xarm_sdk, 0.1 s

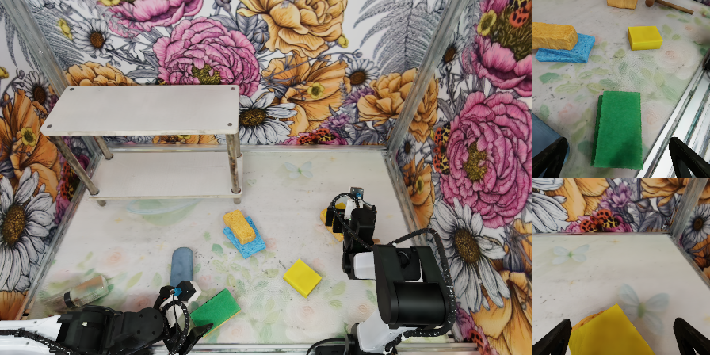R 396 -332 102, 94 -11 -33, -10 -99 4, 94. L 92 82 116, 48 -66 -58, -79 -61 4, 94. Camera -139 -68 880, 64 -2 -77, -1 -100 1
right.set_servo_cartesian([396.4, -331.7, 101.8, 173.6, -70.3, 0.1])
right.set_gripper_position(850)
left.set_servo_cartesian([91.7, 81.8, 116.0, 175.8, -54.4, -48.6])
left.set_gripper_position(850)

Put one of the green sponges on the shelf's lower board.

left.set_servo_cartesian([89.7, 78.8, 105.6, 178.2, -53.5, -53.0])
